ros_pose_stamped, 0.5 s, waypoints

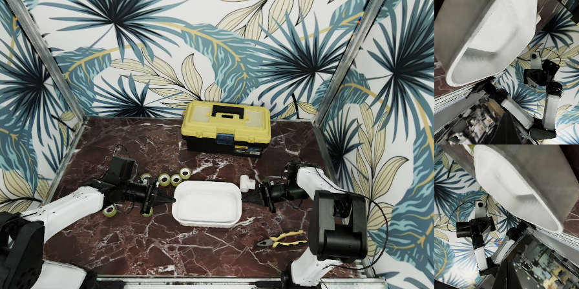R 249 -171 144, -2 93 -37, -71 -27 -65, 0. L 243 68 147, 0 -92 -40, 65 -30 70, 0. Camera -115 -58 883, 62 -2 -78, 0 -100 3
right_pose: {position: {x: 0.2488, y: -0.1713, z: 0.1444}, orientation: {x: -0.767, y: 0.312, z: 0.221, w: 0.515}}
right_gripper: {position: 0.0000}
left_pose: {position: {x: 0.2435, y: 0.0683, z: 0.1467}, orientation: {x: 0.784, y: 0.288, z: -0.189, w: 0.516}}
left_gripper: {position: 0.0000}

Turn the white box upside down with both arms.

right_pose: {position: {x: 0.2592, y: -0.1972, z: 0.1290}, orientation: {x: -0.846, y: 0.031, z: 0.000, w: 0.532}}
left_pose: {position: {x: 0.2563, y: 0.0922, z: 0.1351}, orientation: {x: 0.845, y: -0.058, z: 0.072, w: 0.527}}
